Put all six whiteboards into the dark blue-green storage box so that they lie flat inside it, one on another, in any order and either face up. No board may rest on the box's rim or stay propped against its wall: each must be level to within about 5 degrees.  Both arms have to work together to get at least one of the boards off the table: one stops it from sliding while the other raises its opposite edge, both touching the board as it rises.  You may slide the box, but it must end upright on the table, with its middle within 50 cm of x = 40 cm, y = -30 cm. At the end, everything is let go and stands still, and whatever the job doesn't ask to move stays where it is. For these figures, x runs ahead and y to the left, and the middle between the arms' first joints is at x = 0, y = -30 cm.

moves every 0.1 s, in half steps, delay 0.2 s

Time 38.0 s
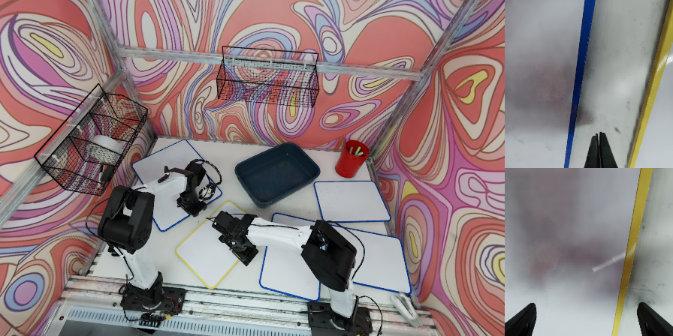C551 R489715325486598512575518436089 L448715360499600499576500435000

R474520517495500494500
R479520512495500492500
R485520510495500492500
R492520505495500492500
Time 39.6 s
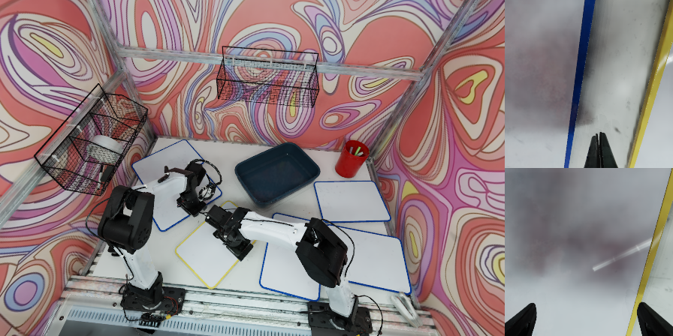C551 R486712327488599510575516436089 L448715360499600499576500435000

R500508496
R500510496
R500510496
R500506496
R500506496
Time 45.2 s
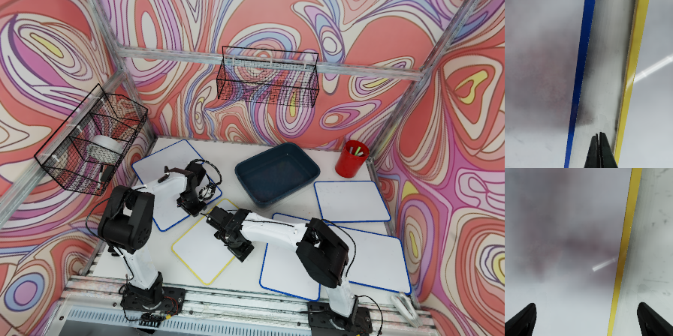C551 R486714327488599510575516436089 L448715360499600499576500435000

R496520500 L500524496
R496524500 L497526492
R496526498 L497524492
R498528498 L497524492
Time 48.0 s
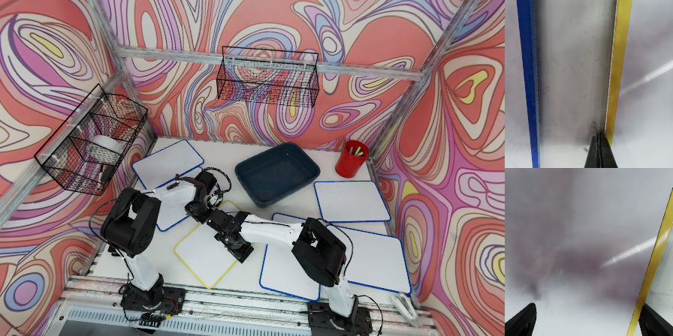C551 R486717327488599510575516436089 L455719356497600504577505436000

R479508514507500507500 L509504475489502495500
R479508514507500507500 L509504475489502495500
R479506514507500509500 L509502475489502495500
R479506514507500509500 L509502475489502495500
R480506516507500509500 L509504475489502495500
R479508514507500509500 L509504475489502495500
R479506514507500509500 L510504477489502495500
R479506514507500509500 L510504477489502495500
R479506514507500509500 L510502477489502495500
R480500516516500518500 L514502480489502495500
R478494518523500528500 L519500486489502495500
R476486523532500539500 L519500486489502495500
R473480527539502544500 L519500488489502495500
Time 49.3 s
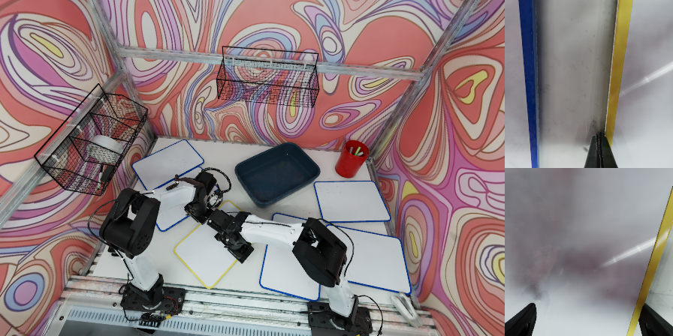C551 R486717327484598512575520437090 L455719356497600504577505436000

R473472527543502546500 L519500490491502495500
R472468525545502546500 L519500492491502495500
R474456525543504546500 L519502494491502495500
R478442522543504544500 L519504494491502495500
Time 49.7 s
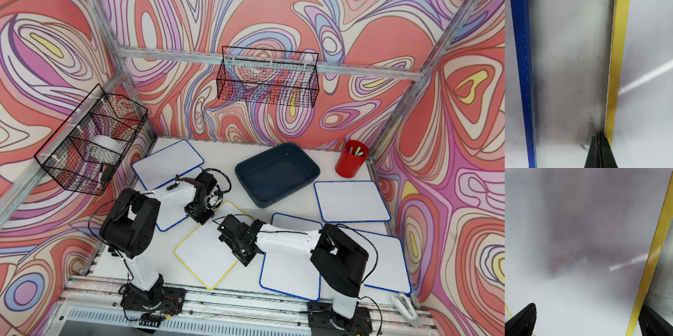C551 R487715326470593523570538440090 L455719355496600503577505436000

R482426520541504544500 L518506496493502493500
R484410518541504544500 L516508496493502493500
R482392520539504542492 L514510499493502493500
R476372523539504544492 L508510503496502496500
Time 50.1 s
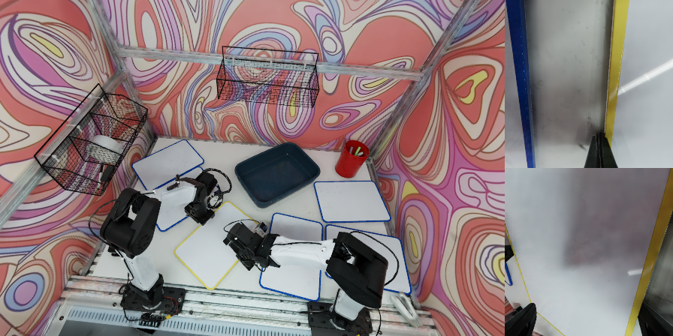C551 R489712325456582535563557447090 L455719354497600502577503436000

R461360532539504542487 L501512508
R452354541537504543491 L501512510
R450370543534504539485 L501512510
R439366552532504539489 L499512510
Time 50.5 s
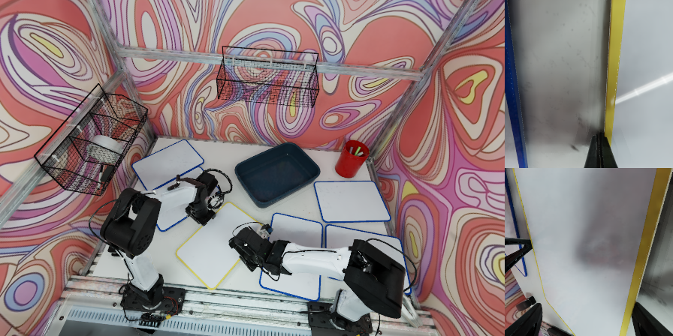C551 R491707323452578540560562450075 L456719354498600501577502436000

R437366553532504539493 L499512510
R435364553534504541500 L499512510
R435368551535502543500 L501512508
R441376548532504541500 L501512508
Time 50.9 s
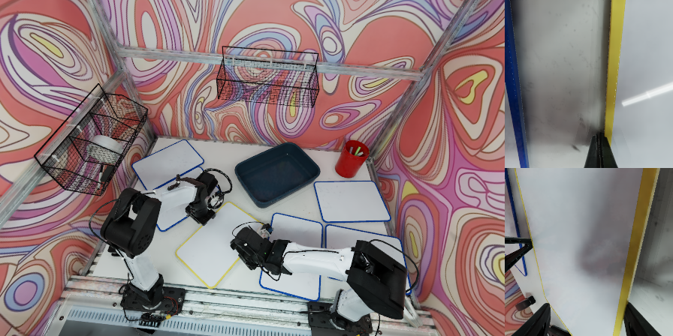C551 R491707324453579539561562450065 L456719354498600501577502436000

R437372551530502539500 L499512508
R435376551528502535490 L499512508
R441390548523502530490 L499512508
R463432536516502518482 L499512508
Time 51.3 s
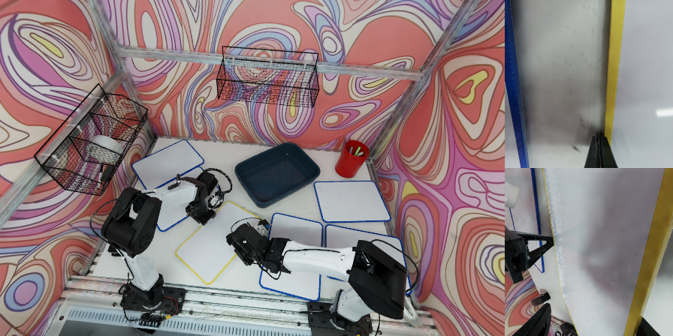C551 R484697328445570545553572455060 L456719354498600500577501436000

R482470524509502507487 L497512508
R498496516506502501477 L497510508
R503504510504502502484 L497510508
R509504507504502504473 L497508508
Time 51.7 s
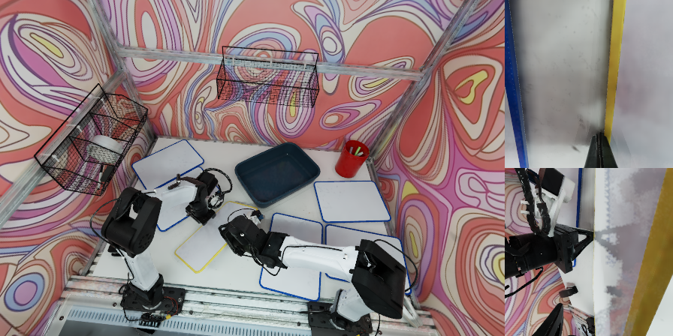C551 R479690331440563548548577459038 L456719354499600500577501436000

R512508503504502504481 L497508508
R514510501504502502483 L493506513
R512502503504502502493 L489504515
R508478503509502505495 L478498524
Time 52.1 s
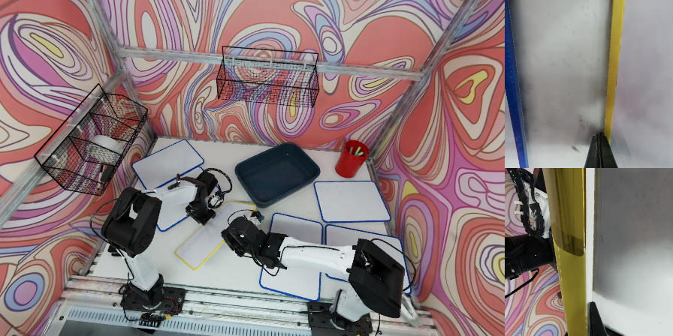C551 R480692331440564548549577459005 L456719354499600500577501436000

R510464501511502509495 L467490534
R514438499516502514495 L458474542
R516410498520504520495 L445458554507500505500
R523380510523508524495 L436442563516488514500
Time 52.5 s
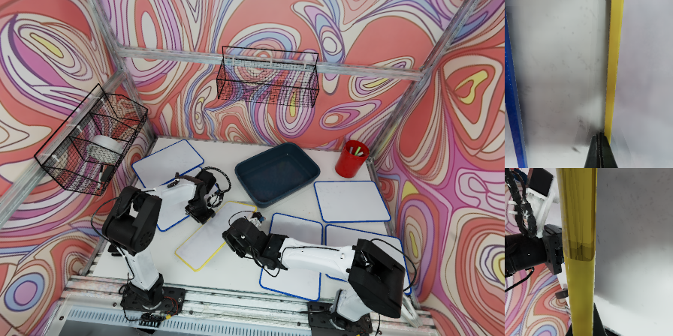C551 R480693331440564549549577459005 L456719354502600496576496435000

R528362519522510522495 L432430565524476522500
R546380534520512518495 L418436561525472528500
R557398546516512514495 L402438562527468529500
R568410557515512513495 L389436572531466531500
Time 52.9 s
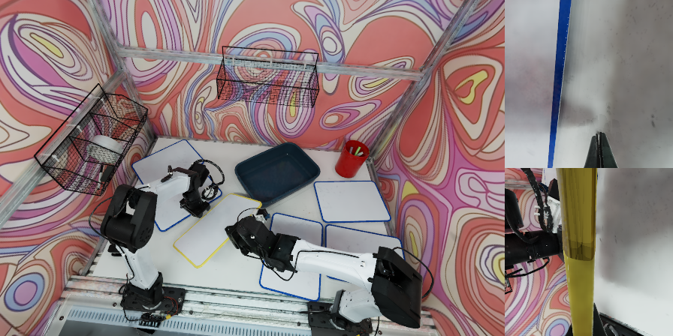C551 R483681331437556554542583463005 L451714359502600495579495439000

R548430539513506511495 L408442564531474527500
R545436532513502511495 L408446564531474527500
R548442533513500513495 L404452562531474527500
R561444542514500515495 L387452570533470529500
